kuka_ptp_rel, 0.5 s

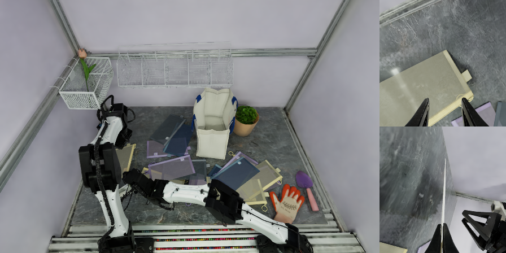R joints 72 153 125 2 18 -82, 280 350 79, 58 70 -41, 25 33 91, 4. L joints 7 117 98 -60 -14 -59, 432 396 102, 14 26 -95, 92 -40 3, 41. Camera -109 70 900, 63 -2 -78, -2 -100 0

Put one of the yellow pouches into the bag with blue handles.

R: PTP_REL {A1 0.01, A2 0.34, A3 0.63, A4 -0.60, A5 -0.07, A6 -0.17}
R: GRIP(0.0)
L: PTP_REL {A1 -0.07, A2 -0.14, A3 -0.42, A4 0.36, A5 -0.20, A6 0.21}
L: GRIP(42.4)
